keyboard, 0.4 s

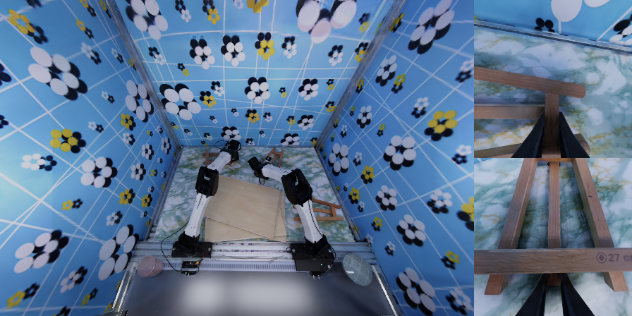R 178 888 587, 35 79 50, 84 -3 -54, 19. L -62 861 710, -3 83 56, 99 -6 13, 19. Camera 905, -2 77 64, 100 3 0

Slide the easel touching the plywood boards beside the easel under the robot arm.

R> d57 r1 s20 k1 q3 x19 L> d37 f2 s15 e5 j1 x19
